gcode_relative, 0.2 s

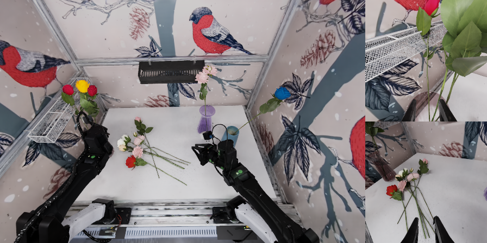R 251 -124 229, 65 68 -33, 63 -73 -26, 23. L 327 393 297, 70 71 -10, 68 -71 -19, 30. Camera -120 -74 871, 64 1 -77, -1 -100 -2

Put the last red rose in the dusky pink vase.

T1 G91 G1 X0.0 Y0.0 Z0.0 A0.0 B0.0 C0.0 S24.2
T2 G91 G1 X-8.6 Y-27.1 Z-20.2 A-7.5 B0.9 C-0.8 S29.8
